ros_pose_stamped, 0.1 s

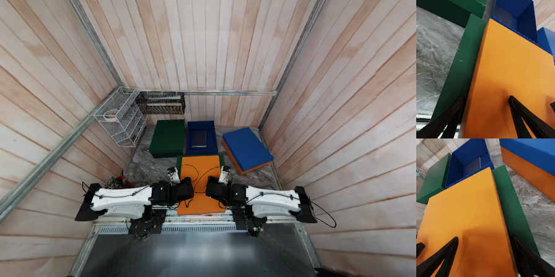R 163 -104 158, 75 21 -63, -8 -91 -40, 90. L 150 90 155, 68 -13 -72, 22 -90 37, 74. Camera -118 -50 874, 64 -1 -77, -1 -100 0
right_pose: {position: {x: 0.1631, y: -0.1037, z: 0.1576}, orientation: {x: -0.895, y: 0.119, z: -0.395, w: 0.169}}
right_gripper: {position: 0.0901}
left_pose: {position: {x: 0.1499, y: 0.0895, z: 0.1547}, orientation: {x: 0.911, y: 0.172, z: 0.348, w: 0.137}}
left_gripper: {position: 0.0742}

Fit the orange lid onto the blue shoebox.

right_pose: {position: {x: 0.1640, y: -0.1027, z: 0.1541}, orientation: {x: -0.897, y: 0.119, z: -0.393, w: 0.165}}
right_gripper: {position: 0.0908}
left_pose: {position: {x: 0.1520, y: 0.0874, z: 0.1536}, orientation: {x: 0.912, y: 0.169, z: 0.348, w: 0.137}}
left_gripper: {position: 0.0743}
